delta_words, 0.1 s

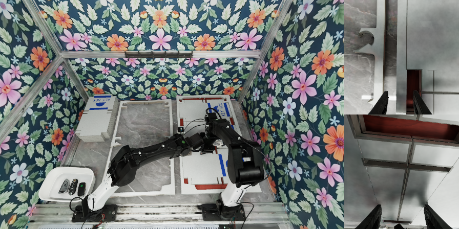R 162 841 416, -28 96 0, 10 3 -99, 61. L 47 839 410, -2 89 46, 100 1 2, 36. Camera 916, 0 79 62, 100 0 0

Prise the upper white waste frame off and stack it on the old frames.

R down 3 tipaway 0 close 1 L left 1 down 9 near 1 tipaway 0 close 1
